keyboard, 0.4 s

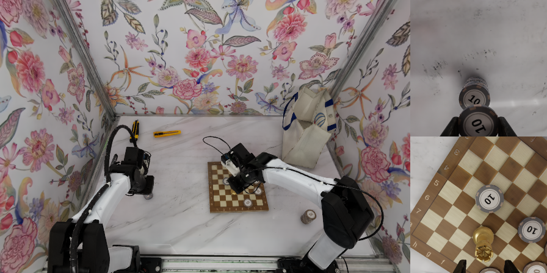R 125 795 408, -17 95 25, 80 -2 61, 37. L -236 794 392, 1 96 29, 100 1 -7, 38. Camera 888, 0 77 64, 100 0 0

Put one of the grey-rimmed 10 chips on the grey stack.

R> a2 f12 w1 x1 L> a3 f15 w1 x11
